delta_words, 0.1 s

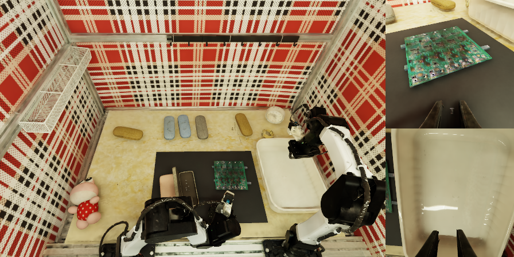R 431 720 452, -2 99 16, 99 0 11, 20. L 156 873 316, 37 37 86, 91 3 -40, 21. Camera 895, 1 77 64, 100 -1 0

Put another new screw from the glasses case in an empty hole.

R right 0 tipaway 0 open 1 L right 1 up 40 near 1 tipnear 6 cw 1 tipleft 2 open 1
